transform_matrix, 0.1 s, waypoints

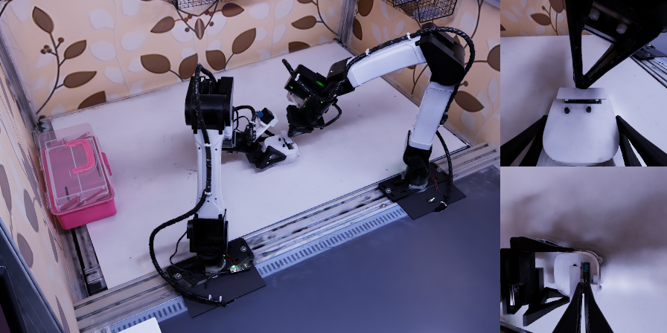R 262 -64 76, 40 23 -89, -14 -94 -31, 1. L 271 -18 35, -16 -91 -38, -99 16 2, 88. Camera -621 516 950, 64 -33 -69, -45 -89 0
right matrix: 0.907 -0.140 0.396 0.262 -0.247 -0.940 0.234 -0.064 0.340 -0.310 -0.888 0.076; gripper: 0.001
left matrix: -0.047 -0.987 -0.155 0.271 -0.375 0.161 -0.913 -0.018 0.926 0.015 -0.378 0.035; gripper: 0.088

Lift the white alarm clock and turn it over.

right matrix: 0.910 -0.155 0.383 0.260 -0.252 -0.943 0.216 -0.071 0.328 -0.293 -0.898 0.069; gripper: 0.000
left matrix: -0.045 -0.987 -0.155 0.270 -0.363 0.161 -0.918 -0.018 0.931 0.015 -0.365 0.035; gripper: 0.048
